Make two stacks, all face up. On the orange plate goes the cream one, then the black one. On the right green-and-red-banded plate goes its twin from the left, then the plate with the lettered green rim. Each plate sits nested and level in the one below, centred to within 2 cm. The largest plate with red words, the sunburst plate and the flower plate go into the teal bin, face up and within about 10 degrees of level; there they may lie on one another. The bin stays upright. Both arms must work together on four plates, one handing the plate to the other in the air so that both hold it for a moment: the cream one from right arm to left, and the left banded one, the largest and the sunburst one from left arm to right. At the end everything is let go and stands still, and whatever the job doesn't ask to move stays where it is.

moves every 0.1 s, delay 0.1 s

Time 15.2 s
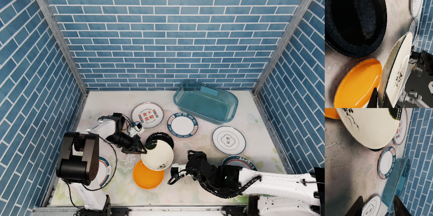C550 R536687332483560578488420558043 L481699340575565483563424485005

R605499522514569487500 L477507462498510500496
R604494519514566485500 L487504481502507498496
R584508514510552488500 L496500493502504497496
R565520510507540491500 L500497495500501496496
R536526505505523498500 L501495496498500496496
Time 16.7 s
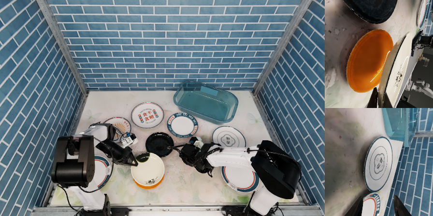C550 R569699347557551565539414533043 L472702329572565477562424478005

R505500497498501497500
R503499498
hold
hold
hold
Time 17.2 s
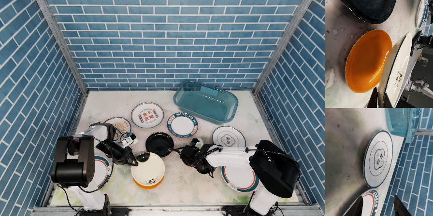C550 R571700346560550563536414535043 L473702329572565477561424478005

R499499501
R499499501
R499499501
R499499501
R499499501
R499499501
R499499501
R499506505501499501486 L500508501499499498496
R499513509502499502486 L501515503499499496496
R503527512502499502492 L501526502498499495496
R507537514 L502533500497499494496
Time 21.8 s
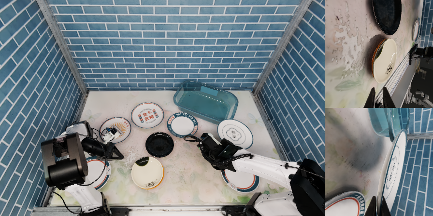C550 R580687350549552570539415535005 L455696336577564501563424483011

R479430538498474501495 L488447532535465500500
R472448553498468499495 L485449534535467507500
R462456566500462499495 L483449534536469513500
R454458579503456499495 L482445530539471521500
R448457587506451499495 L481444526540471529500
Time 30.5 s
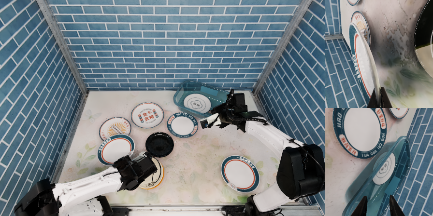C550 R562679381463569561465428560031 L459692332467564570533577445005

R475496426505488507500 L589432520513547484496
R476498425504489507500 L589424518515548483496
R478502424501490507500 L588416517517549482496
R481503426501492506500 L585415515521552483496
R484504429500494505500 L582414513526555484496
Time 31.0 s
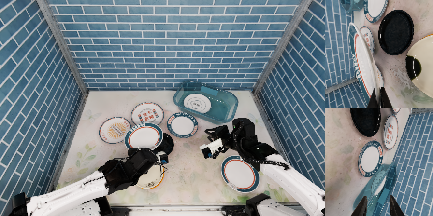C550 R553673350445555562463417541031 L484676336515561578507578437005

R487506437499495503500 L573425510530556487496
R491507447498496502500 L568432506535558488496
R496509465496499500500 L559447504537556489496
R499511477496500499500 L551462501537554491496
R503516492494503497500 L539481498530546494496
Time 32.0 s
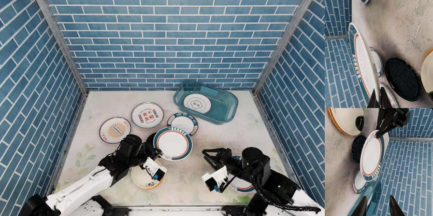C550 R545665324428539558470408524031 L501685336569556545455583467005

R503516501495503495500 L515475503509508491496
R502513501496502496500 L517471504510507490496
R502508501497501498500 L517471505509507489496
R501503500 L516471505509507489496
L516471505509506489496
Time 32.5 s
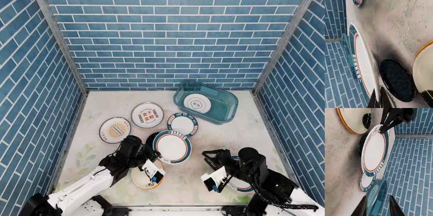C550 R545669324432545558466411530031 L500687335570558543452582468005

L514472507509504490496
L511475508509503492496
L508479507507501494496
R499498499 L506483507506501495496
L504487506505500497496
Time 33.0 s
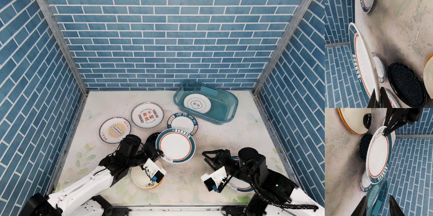C550 R546669324432545557466411530031 L503683335575551541456586474005

L503490505503500498496
L501494503
L500498502
L499502500
L498503500
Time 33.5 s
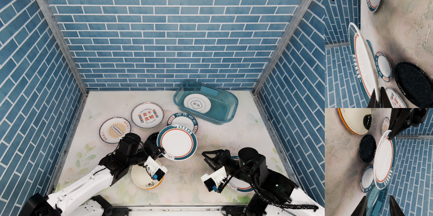C550 R545669324431545557466411530031 L504679337577547543459588477005

L498503500
L499503500
L499503499
L499502499
L499502499
L499502499
L499502499
R496503504501500500525 L499502499
R492507507501500500525
R487512512502501500513
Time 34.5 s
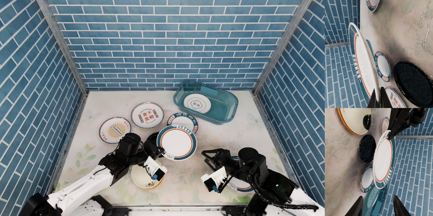C550 R545669324431545557466411530049 L504679337577548543458588477005

R483517515
R481516517503501501500
R481512518504501502500
R482507518505502503500
R482503517505502503500
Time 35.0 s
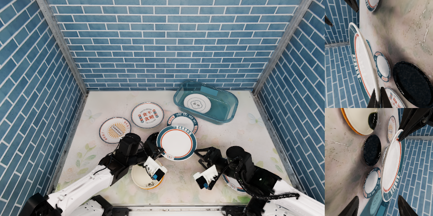C550 R540678328432548556463413532055 L504680337576548543458588476005

R485500515505502504500
R488499513504502504500
R490498511504501504500
R490498510503501503500
R492500508
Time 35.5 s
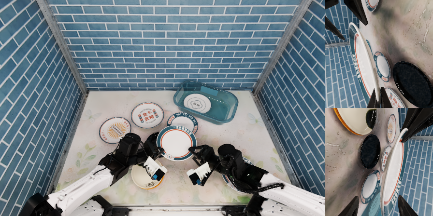C550 R535681333432547556464412531055 L504680337576548543458588476005

R494499507
R496497505
R497496504
R498497503
R498498503
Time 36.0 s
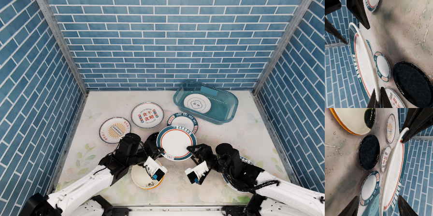C550 R533682334432547557464412530055 L504680337576548543458588476005

R498498503
R499499502
hold
hold
hold
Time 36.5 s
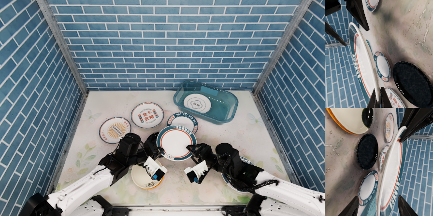C550 R533681335432545558466411529055 L504680337576548543458588476005

hold
hold
hold
R500501499499500499460
R500501500499500499460
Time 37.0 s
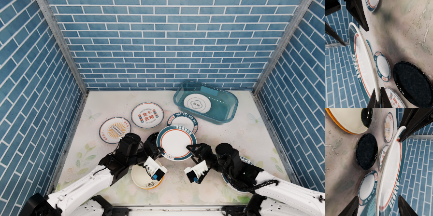C550 R533681335432545558466411529046 L504680337576548543458588476005

R500501500499500499463
R501501500500500499484
hold
hold
hold
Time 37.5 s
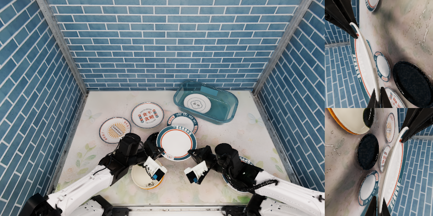C550 R533682335432546558465411529004 L504680337576548543458588476005

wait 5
R498493501501500502496 L499505498498499501540
R497487503503500504496 L497511497497499503540
R496484504504500505496 L490510490495499504528
R494479505506500506496 L482510484494499505500
R494478505506500506496 L471506479492497505500
R494477505507500507496 L463507476490496506500
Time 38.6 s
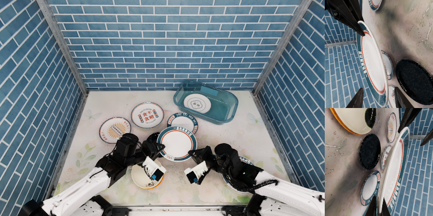C550 R533683334433547557464412531004 L502676336577545546460589479044

R499477504505504507496 L448522490488478507500
R503477503503508507496 L437535504486460507500
R512484499498518507496 L428544519487444505500
R519493496492526505496 L421549529489433503500
R530502494489535503496 L416549533491427503500
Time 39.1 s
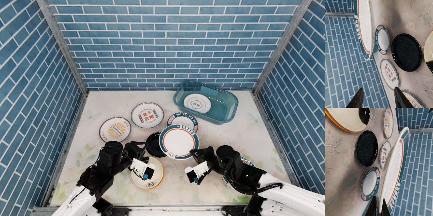C550 R535680333437546563471411536004 L483674338555544571471590466044

R539508494487542501496 L413545533495424503500
R545510496490545498496 L412535533499424503500
R548510497493546495496 L412527530503425503500
R550507498498544493496 L433526525505443502500
R551503497501541491496 L453524523508461499500
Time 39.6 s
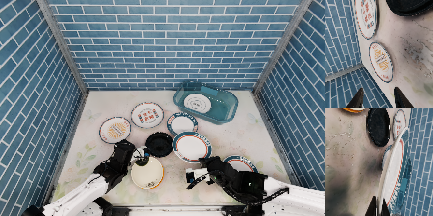C550 R545686327468559574488420559004 L455692351483555582504584445044

R551497496505538490496 L479515519509480496500
R550492496507535489496 L495512515508493494500
R549489496509532487496 L499509506505497496500
R550487495509530485496 L498510500
R551485493509529483496 L496512495
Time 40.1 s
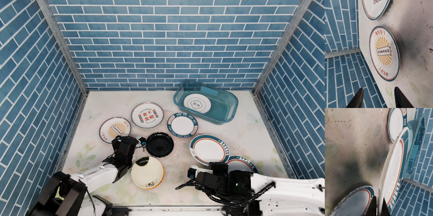C550 R558688323507563578505422563004 L450695359468548582519588456044

R552484491508528483496 L495515493496498502500
R554484489508530482496 L494517491495499503500
R558485486507532481496 L494518490494499503500
R555491485509535484496 L494515491494499503500
R553497483510537487496 L496509495496499502500
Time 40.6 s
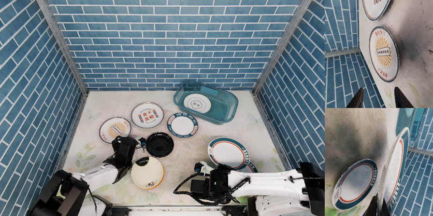C550 R571687319542557570520419555004 L449697358468548582520588456044

R548500484510535488496 L497506496497499501500
R545501483509532487496 L497505497498499501500
R527509487507524495496 L497503497
R510517491505517503496 L498502498
R506511495503510502496
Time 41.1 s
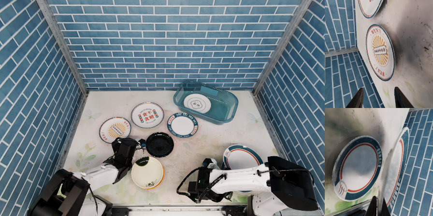C550 R580693315566552554539415535004 L449698358468549581519587455044

R508504497501505497496
R514496497499502490496
R517492497498500487496
R518490498497500485496
R519489498497499485496
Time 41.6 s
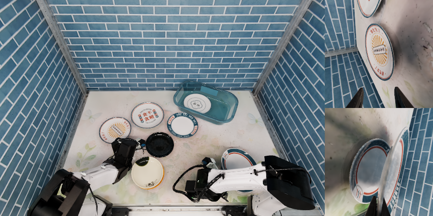C550 R577698314563559551554420526004 L449699357467550580519587454044

R518489498497499485496
R516488498497498487496
R513488499498498489496
R510490499498498491496
R508492500499498493496
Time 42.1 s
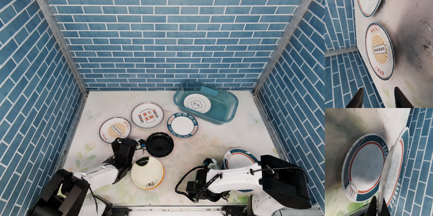C550 R580697313567555549548417528004 L448699357467550580519587454044

R505494500499499496496
R502497501
hold
hold
hold
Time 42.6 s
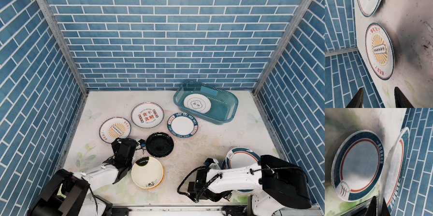C550 R582695314570552550543414529004 L448699357467550580519587454044

hold
hold
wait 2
R497511499500500502496 L501504504501501500485
R496522499499499503496 L502509508502502499485
R498537497498498502496 L501523513501503499492
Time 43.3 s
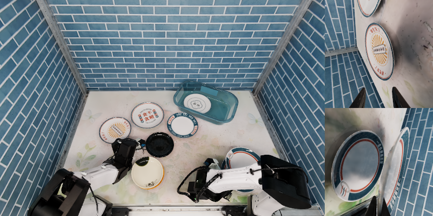C550 R582696314570552550543414529004 L448700357467550580519587454034

R499548496497498502496 L501532516502504498500
R498546496497499503496 L501529521503505497500
R495540497498499505496 L503519524505506497500
R493529499500500506496 L504501531509505496500
R494522500501501505496 L505495531508506496500
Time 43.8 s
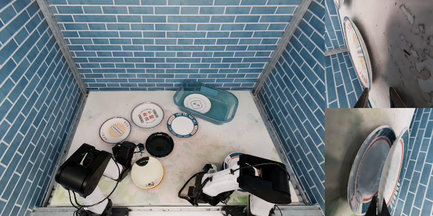C550 R583709313571551549539414532004 L445714360465552578519585451030

R496515499501501504496 L504495529505506498500
R497510499501501503496 L503495528503506498500
R498507498501501503496 L499497523501503500500
R499506498 L495499519500500501500
R499506498 L498499513
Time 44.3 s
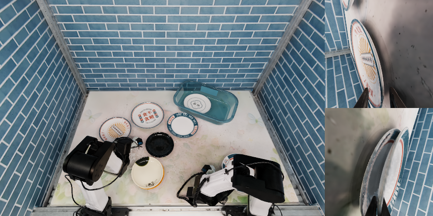C550 R582712313570552550541415532004 L443714368467550580520587455030

R499506498 L501499510
R500505498 L503499507
R500503498 L503499507
R500502498 L503499507
R500501498 L503499506
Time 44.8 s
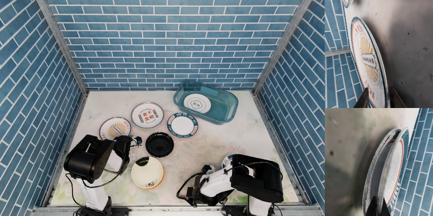C550 R582713313569552550542415531004 L442714369465549580521587455030

L502499505
L502500503
L501501501
hold
hold
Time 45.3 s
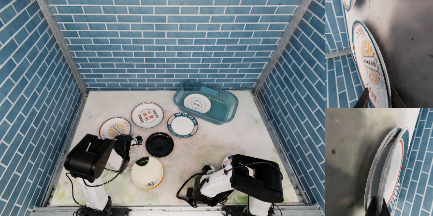C550 R582713313569553549543415531004 L442714371466549580519587455030

hold
R500501500500500500514 L500500500500500500470
R499502499499501501506 L500500500500500500470
R494498494 L500499501500500500489
R488495489499503502500
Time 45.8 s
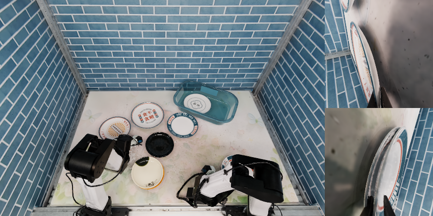C550 R582713313569553549543415531012 L442714371467550580519587454005

R481489484499503502500 L500489503502500500500
R478485481499504501500 L500480505504499500500
R478481479499504500500 L506465508506503499496
R480478477498505498500 L511452511507506499496
R480474484499507503500 L532440517510517499496
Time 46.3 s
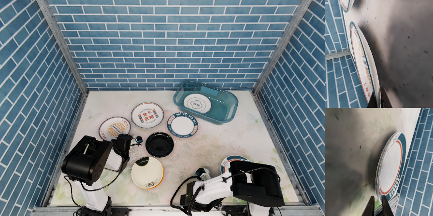C550 R573709308566555550546417531010 L443712371467551580518586452005

R480470492499509507500 L550437521511528499496
R466472517503515521500 L566446521511537500496
R450475538506520534500 L576454520510544501496
R441471561519517548500 L580465518508547502496
R437466573532510554500 L581469516508549502496
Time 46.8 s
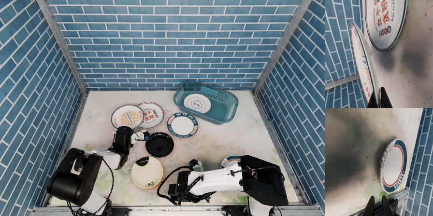C550 R559700312560568542567428519010 L459696377498545589502589455005

R442461569539499558500 L583468514509549501496
R443456566542493560500 L584469512509550500496
R447449561535488563500 L573474507507544499496
R444441559529486566500 L561479504505538499496
R442429560521480568500 L541490499502527500496
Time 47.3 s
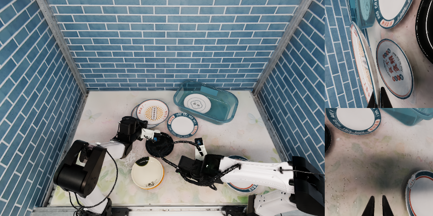C550 R547690332513573567598481502010 L484690383543543579479590462005

R440419559517474569500 L527499497499519501496
R443421555509470562500 L517498496500512500496
R444424547505467555500 L513493497502508499496
R448435539496464548500 L511487500504506497496
R453438535490464544500 L511484502505505497496
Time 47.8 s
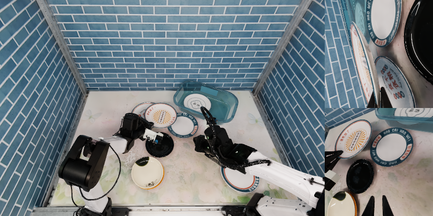C550 R539679351459565564589545511010 L491694382554549568470587461005

R462441545488465541500 L510483502505504497496
R470446552487466539500 L510483503505504497496
R482455561491470536500 L508484503505503497496
R491462563496474534500 L506486503505502497496
R497474552497482529500 L504490502504501498496
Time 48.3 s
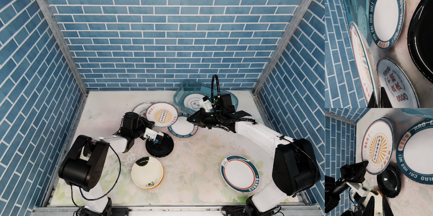C550 R534674376423555531559580505010 L492692382557547568470588463005

R501483543496488523500 L503491502504500499496
R503497524493493514500 L502493501
R504507512489497507500 L501495500
R503499505495497505500 L500496500
R501487505502497506500 L499498500
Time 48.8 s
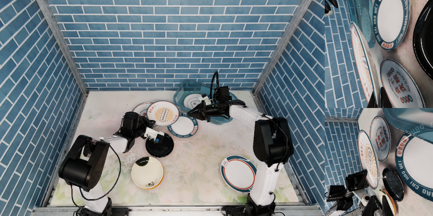C550 R536683388414549515547587487010 L493691383558544568471590466005

R499477509508497507500
R499472512512497507500
R499472513512497507500
R499471514513497508500 L498500500
R498474513512497507500
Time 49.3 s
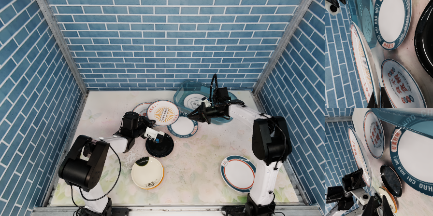C550 R537684387414550513547586482010 L493690383558544569471590467005

R498482509510498505500
R497487506508498503500 L499502499
R498492504506499502500 L499501499
R499494502504499501500 L499502499
R500496501 L500502499
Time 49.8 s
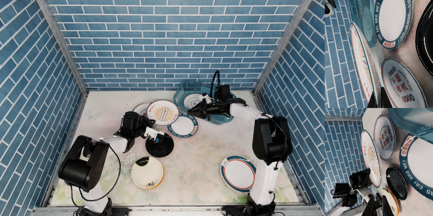C550 R536679389411544515542590490010 L493690383557543569471590467005

R500498500 L500502499
L500502499
L500502499
R493508501500501498540 L500502499
R486518502499502497540 L500502499
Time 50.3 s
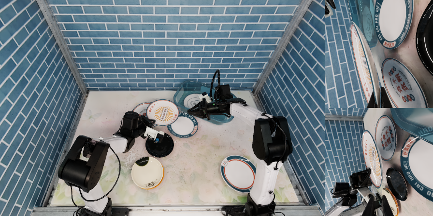C550 R536679390411543515542590491019 L493689383557543569471590467005

R475528507499503497527 L500502499
R466539509498504496506 L500502499
R464543509497504496500 L500502499
R469542510496505496500 L499502499
R478529507496504498500 L499502499
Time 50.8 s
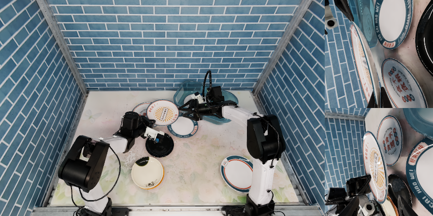C550 R526683392411542516542590496055 L493690383558544569471590467005

R484518505497502500500
R491513504497502500500
R494513503497502499500
R495514502497502499500
R496514502496502498500
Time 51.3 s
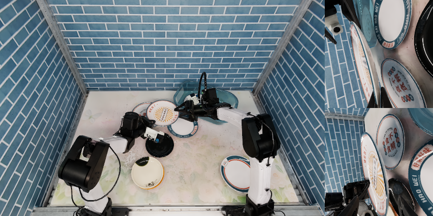C550 R522685393411542517541591496055 L493690383557544569471590467005

R496514501496502498500
R496515501496502498500
R497514501496502498500
R498510501498501498500
R500505501
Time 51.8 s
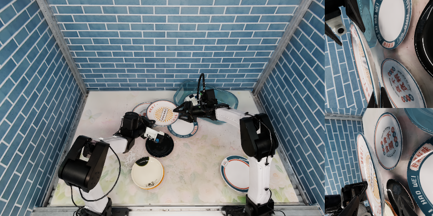C550 R521688393411543516542590493055 L493690383557544569471590467005

hold
hold
hold
hold
R500499500500500500460
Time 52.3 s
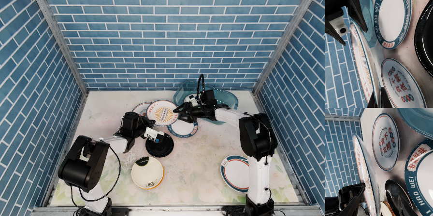C550 R521689393412544516543590492055 L493690383557544569471590467005

R500499500500500500460
R500499500500500500463
R500499500500500500484
R500499499500500500495
R500499499499500501495
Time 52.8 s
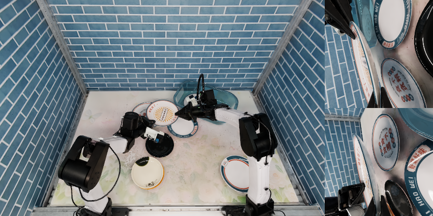C550 R521689393412544517543590493005 L493690383557544569471590467005

R500499499499500501495
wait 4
R499495500501499502495 L500506498497501500540
R498491501502499503495 L499512495495500501540
R498489501503498503495 L492513486493500502527
R497487501505498503495 L485514477491500503500
R497486501506497503495 L476508471491498503500
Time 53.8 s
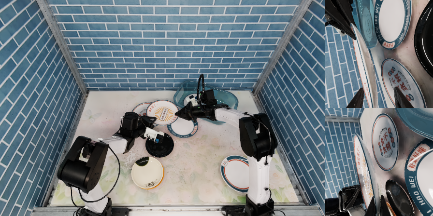C550 R521689393412544517543590491005 L492689381558544569471590467044

R497485501506497503495 L469503471491495503500
R506483506506500502495 L454509485489478505500
R515480512506503501495 L441518497487462506500
R533473522506509499495 L444537509486459506500
R549466531506514497495 L450552513487462505500
